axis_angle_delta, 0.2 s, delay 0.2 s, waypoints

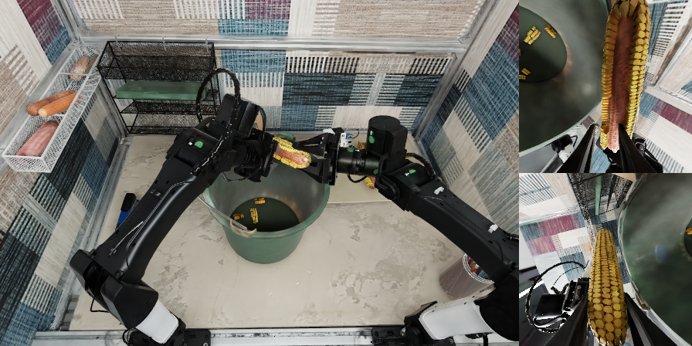R 321 -9 353, 30 94 -18, -25 -10 -96, 47. L 321 47 351, 50 -57 -65, 62 -29 73, 30. Camera -147 94 885, 62 -2 -79, -2 -100 1

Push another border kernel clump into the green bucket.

right position: -0.1 0.0 -0.1; rotation: 0.07 -0.47 0.88 0.6; gripper: 0.3
left position: -2.2 0.5 1.6; rotation: -0.64 -0.75 0.15 16.3; gripper: 0.7
